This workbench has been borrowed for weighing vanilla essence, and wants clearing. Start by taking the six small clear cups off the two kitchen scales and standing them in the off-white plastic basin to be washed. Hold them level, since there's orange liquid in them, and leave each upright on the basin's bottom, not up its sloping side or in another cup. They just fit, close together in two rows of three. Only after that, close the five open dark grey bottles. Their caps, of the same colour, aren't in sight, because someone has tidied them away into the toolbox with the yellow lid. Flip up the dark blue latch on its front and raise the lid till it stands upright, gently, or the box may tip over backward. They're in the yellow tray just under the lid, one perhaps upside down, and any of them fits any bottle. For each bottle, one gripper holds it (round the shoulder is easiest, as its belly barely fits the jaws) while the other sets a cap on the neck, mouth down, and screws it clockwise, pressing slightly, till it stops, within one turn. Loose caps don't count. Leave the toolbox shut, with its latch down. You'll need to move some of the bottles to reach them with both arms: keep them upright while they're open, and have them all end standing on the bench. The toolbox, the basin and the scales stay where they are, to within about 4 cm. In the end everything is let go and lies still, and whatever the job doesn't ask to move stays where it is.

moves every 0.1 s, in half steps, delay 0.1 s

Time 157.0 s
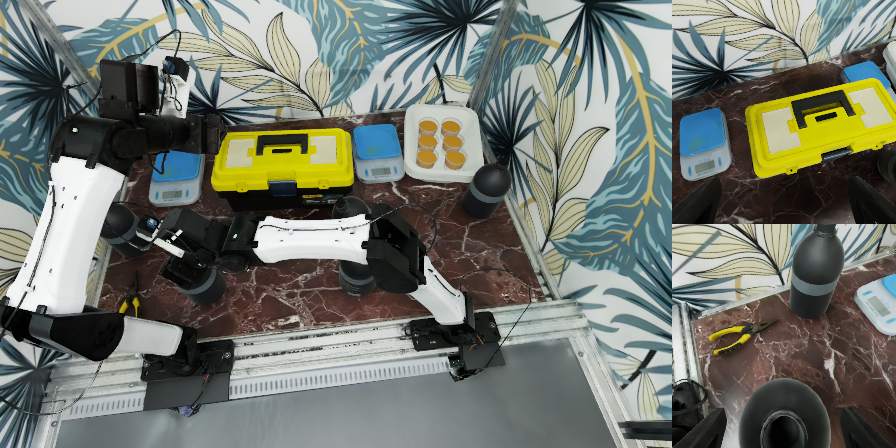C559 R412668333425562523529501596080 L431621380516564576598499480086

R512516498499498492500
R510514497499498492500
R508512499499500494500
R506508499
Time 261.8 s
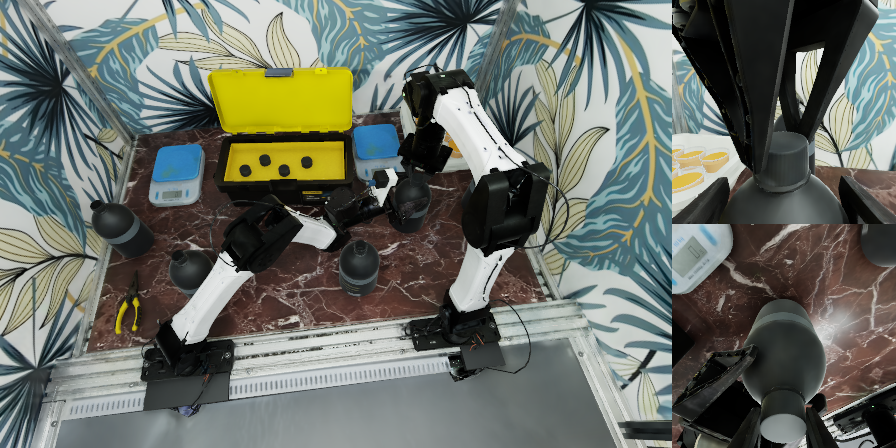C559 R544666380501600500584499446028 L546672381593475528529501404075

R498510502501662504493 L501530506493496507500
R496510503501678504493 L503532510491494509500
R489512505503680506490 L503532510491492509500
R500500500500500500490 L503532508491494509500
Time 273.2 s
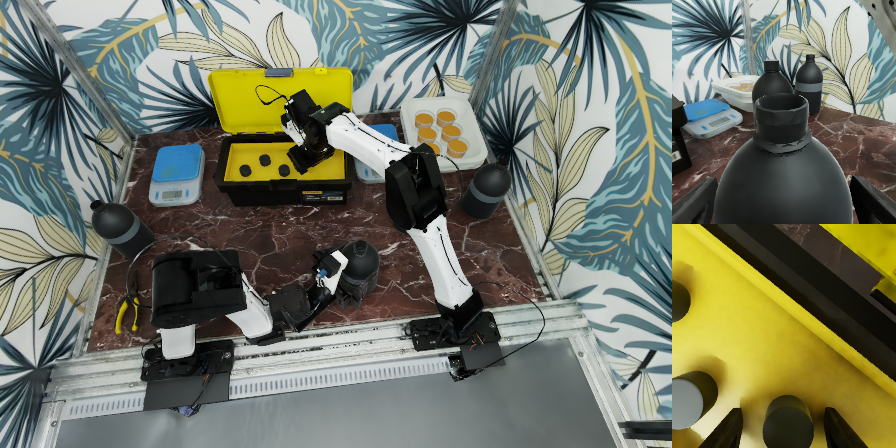C559 R476686411472590534577500564054 L509678336571498570570499429091

R501490504 L505500507
R501492504 L504500503
R502492502
R502492502
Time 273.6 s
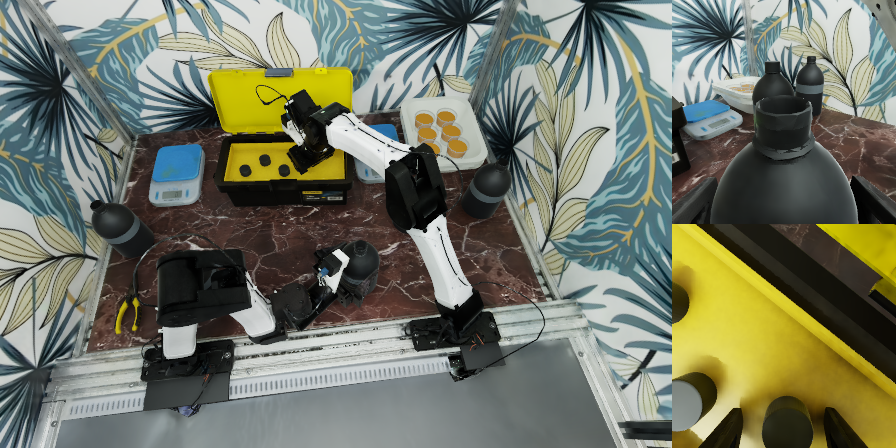C559 R476686411472590534578500563054 L509678337571497570570498429091

R502492502
R502492500
R500492500
R500492500
R500492500502500500495 L500500500500498500495
R500492500502500500495 L500500500500498500495
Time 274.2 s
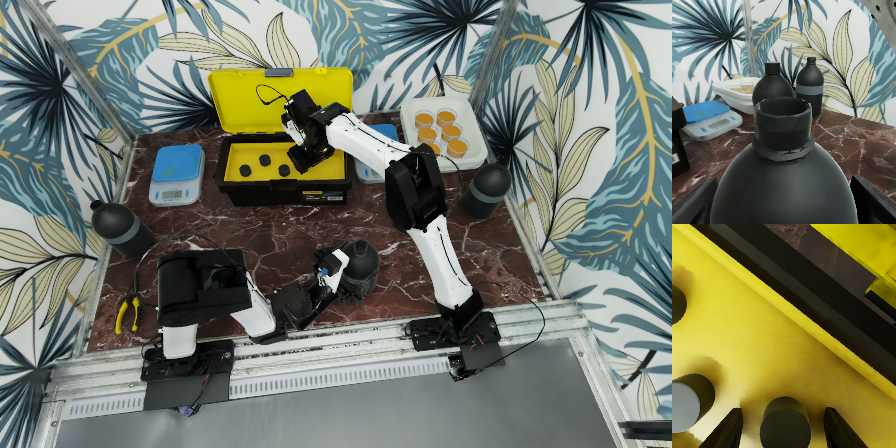C559 R476686411473590535578500563053 L509678337571497570570498429089

R500492500502500502492 L500500500500498500492
R500494500500498502492 L500500500500500500492
R500494500500498502492 L498502500500500500492
R498496500500498500492 L498502500500500500495
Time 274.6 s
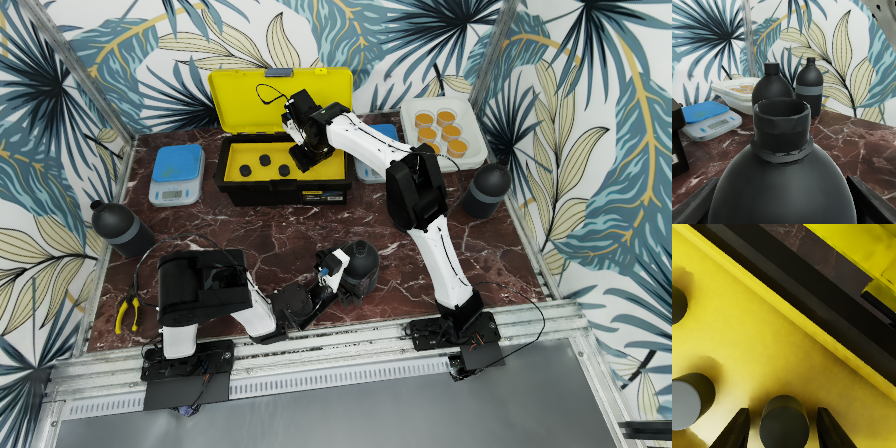C559 R476686411473589535578499562042 L510678337571497570570498429083

R500498500500500500492 L498500500500500500495
R500498500500500500492 L498500500500500502506
R500498500500500500492
R498498500500500500492
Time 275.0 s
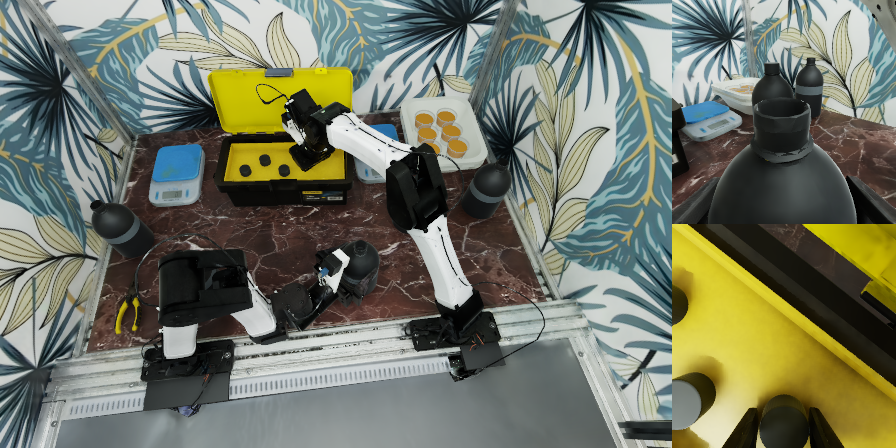C559 R476686411473589535578499562030 L510678337571497570570498429083

R500498500500500500492
R500498500500500500492
R500498500500500500495
R500498500500500500506
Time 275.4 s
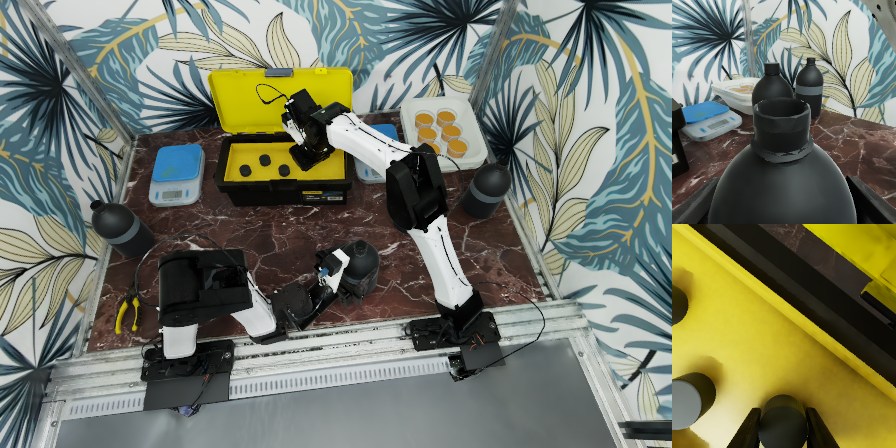C559 R476686411473589535578499562029 L510678337571497570570498429083

hold
hold
R500468500500498502500
R502438498
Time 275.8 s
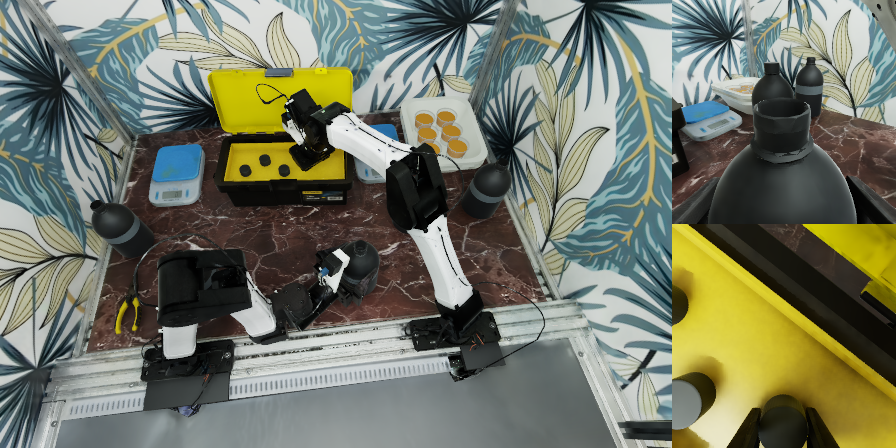C559 R476685411473590535578499562029 L510678337571497570570498429083

R502420498502496502500
R519428480498484498500
R539452461493472493500
R543472451489468491500
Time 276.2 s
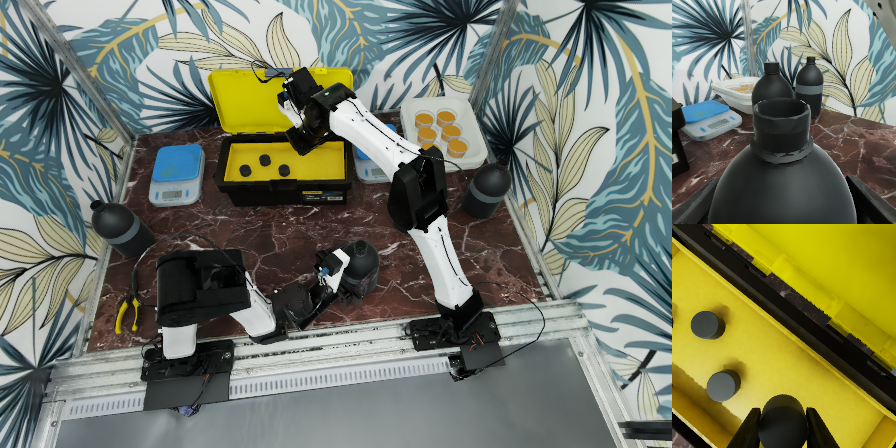C559 R475670412468587538576499565029 L510678337571498570570498429083

R547464450493462493500
R548462444495458495500
R537478446493460495500
R536484438493456495500
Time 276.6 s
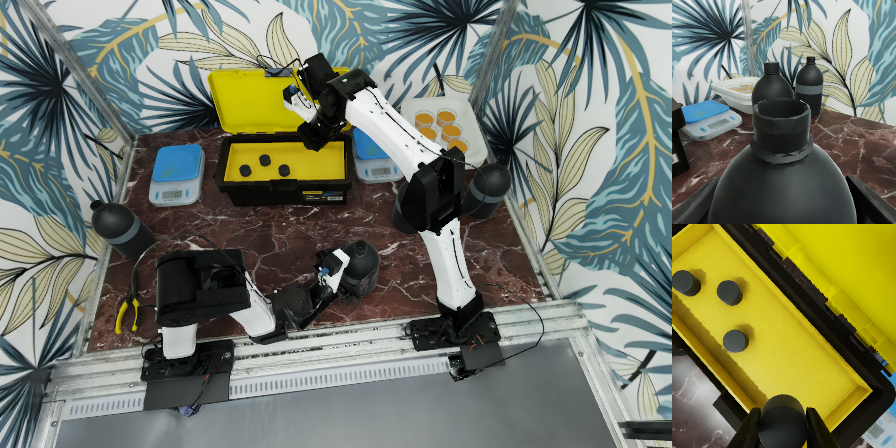C559 R483661406464587533565498576029 L509678337571498570570498429083

R537492432493452495500
R530506437491460495500
R533504434493458495500
R534504426494454497500
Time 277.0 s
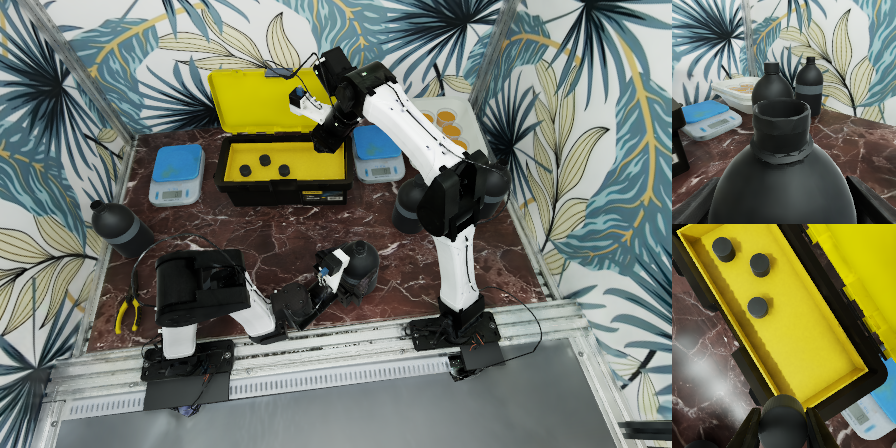C559 R489655398460588526550497587029 L509678337571498570570498429083

R529512433492460497500
R531512429492458499500
R530514425494456499500
R529524429492460497500
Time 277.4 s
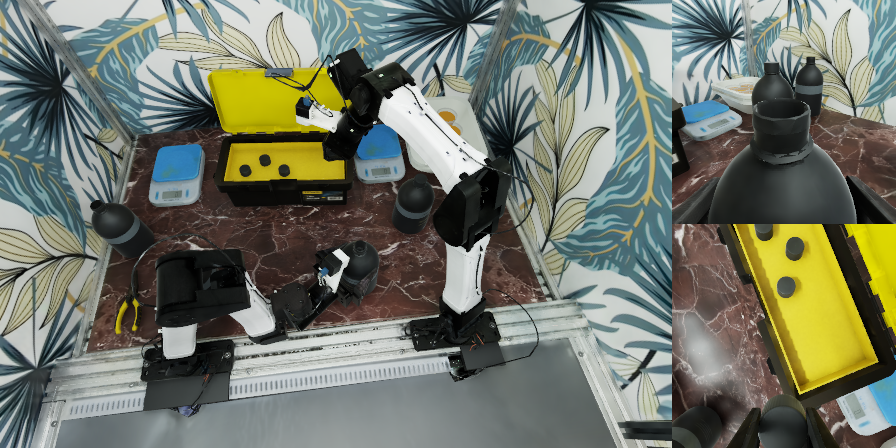C559 R495653388457588518531496595029 L509678337571498570570498429083

R530522423492458499500
R531520419492456499500
R528522425490460499500
R531520419490458499500
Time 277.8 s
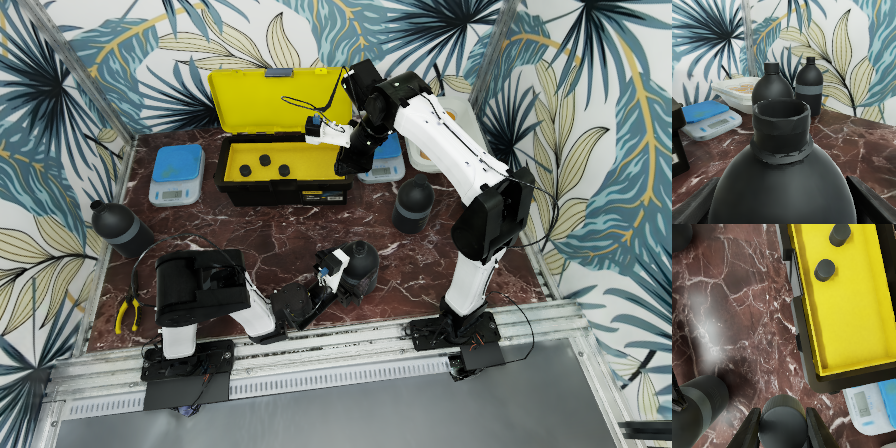C559 R500653377455589510513496599029 L509678337571498570570498429083

R531522415490456499500
R528526421490460499500
R527522415490458499500
R526520411490454499500
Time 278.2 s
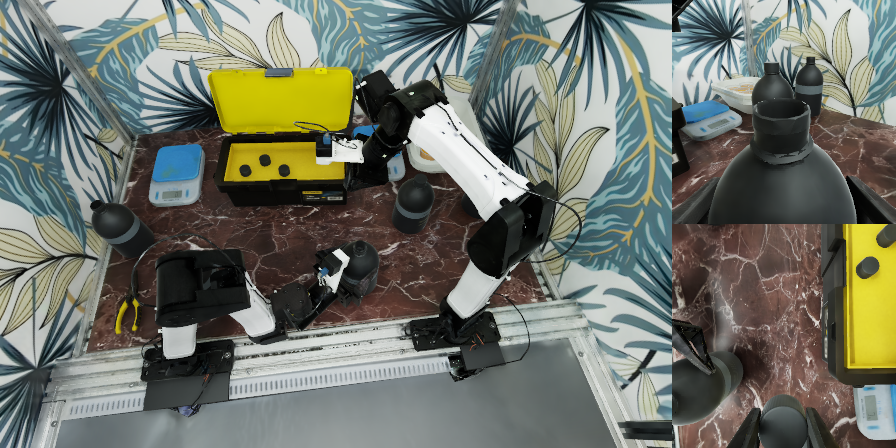C559 R505653368455589503497495600029 L509678337571498570570498429083

R523522414488458498500
R524522410486458498500
R522522410486458498500
R518524412486460498500
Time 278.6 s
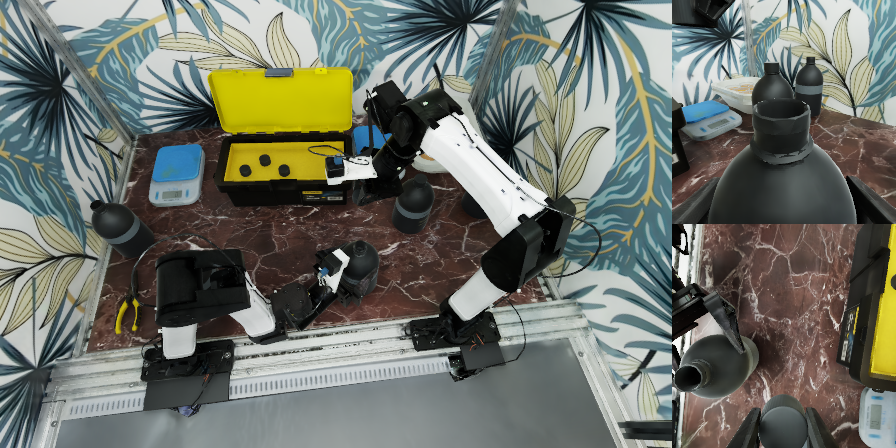C559 R509653359455589497479493598029 L509678337571498570570498429083

R511522429484470498500
R508520439484474498500
R507520444484476498500
R508522442484476496500
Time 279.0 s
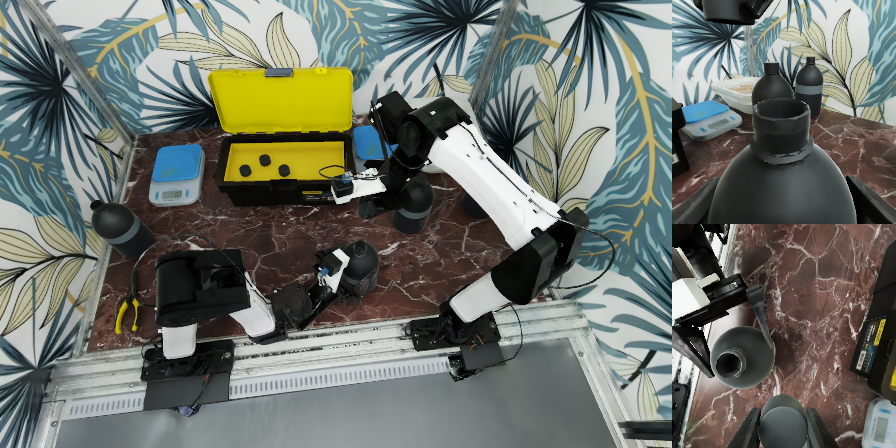C559 R511653351456589491465493594029 L509678337571498570570498429083

R507520444484480496500
R506520450484482498500
R506520456484484498500
R505522458484486496500
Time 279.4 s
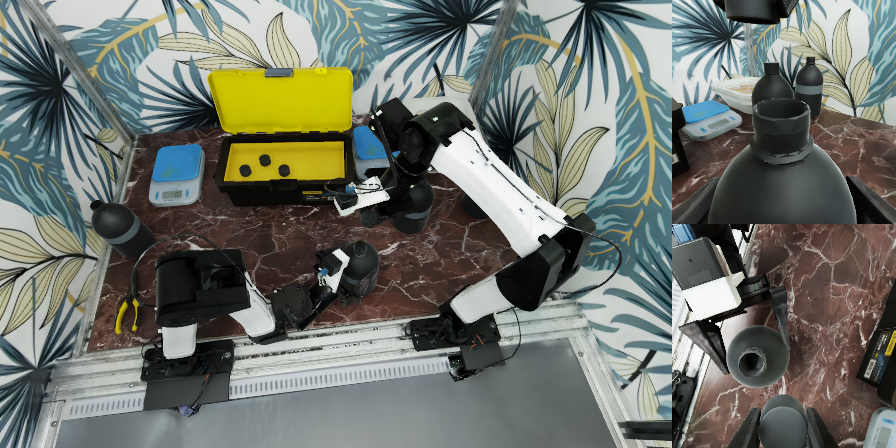C559 R512653346457590488459492591029 L509678337571498570570498429083

R505520458484486496500
R506520456482486496500
R505518464482488496500
R502520468482492496500
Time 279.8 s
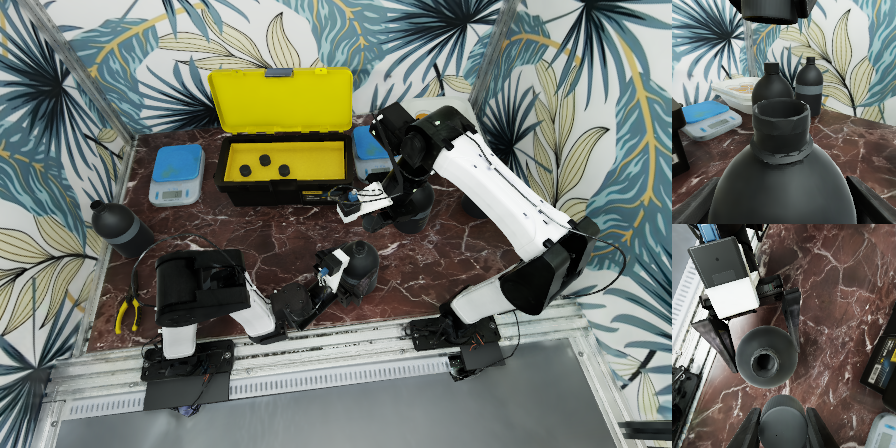C559 R513653344458590486455492589029 L509678337571498570570499429083

R499520474482494496500
R499520474484494498500
R499518476484494498500
R499518476484494498500
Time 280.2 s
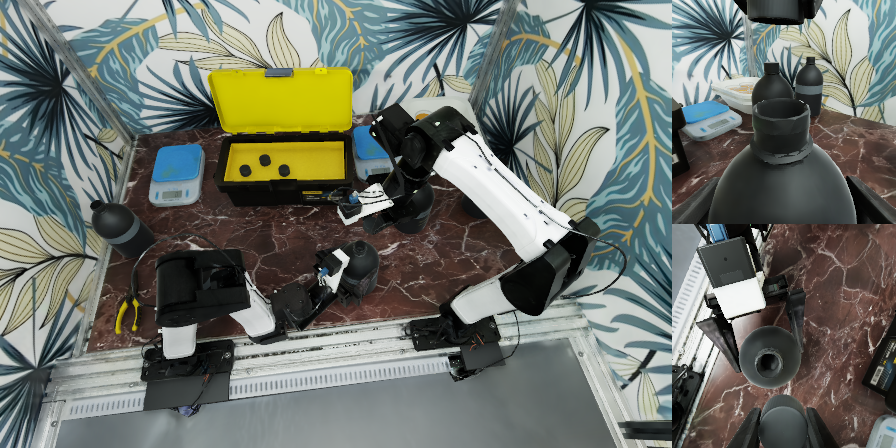C559 R513654343459590485454494588029 L509678337571498570570499429083

R498514482486496498500
R500510488490498497500
R499508494492498497500
R498506498
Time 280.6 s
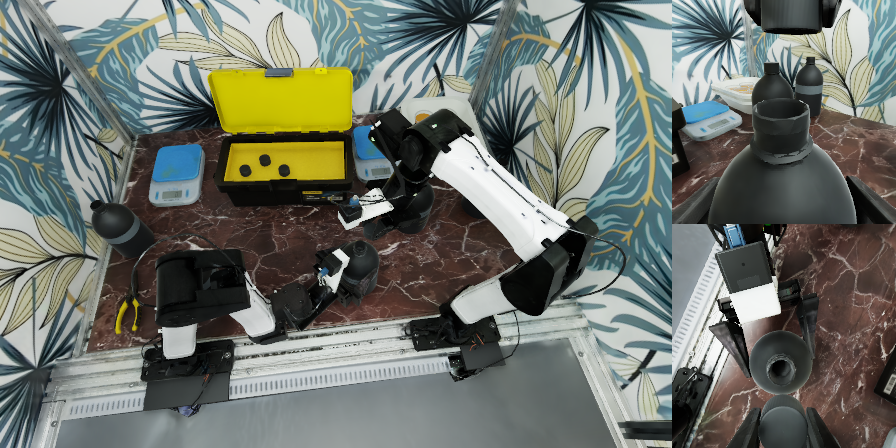C559 R513655340459589480452498588029 L509678336571498570570499429083

R500504500
hold
hold
hold
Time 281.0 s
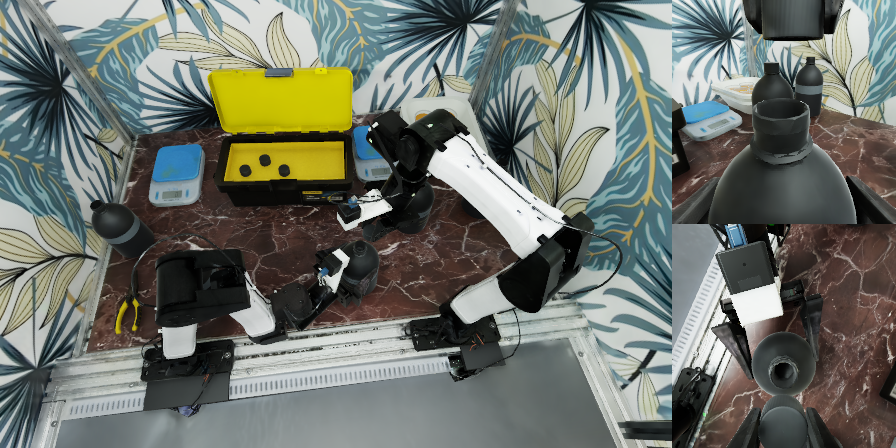C559 R513656340460589478451500587029 L509678336571498570570499429083

R485512492
R472520486
R468522486
R474522499506506503500
R481522510508508503500
